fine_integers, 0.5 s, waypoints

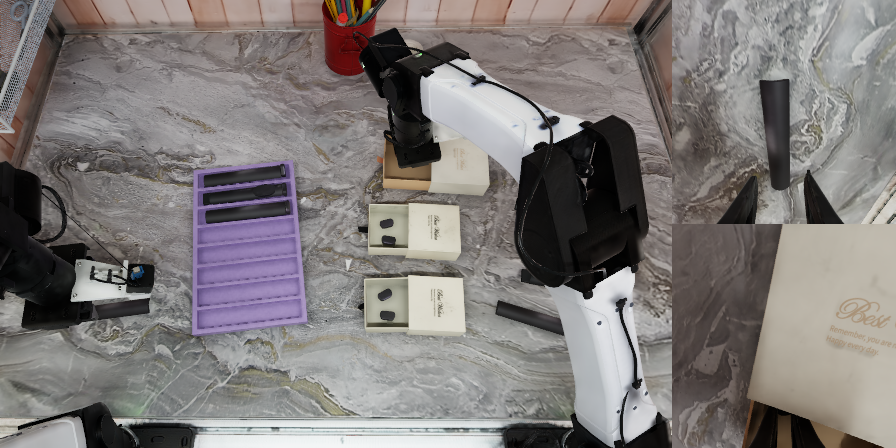R 461 -114 19, 23 -16 -96, -97 -15 -21, 11. L 191 355 59, -1 0 -100, -99 -12 2, 34. Camera 29 8 693, 40 1 -92, 0 -100 -1
46141,-11430,1915,-23194,20227,-4377,1111,19056,35543,5933,23379,-20786,-123,3418

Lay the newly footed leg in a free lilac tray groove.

45865,-11523,2460,-23237,20246,-4478,0,19122,35465,4124,23504,-20714,-29,4300
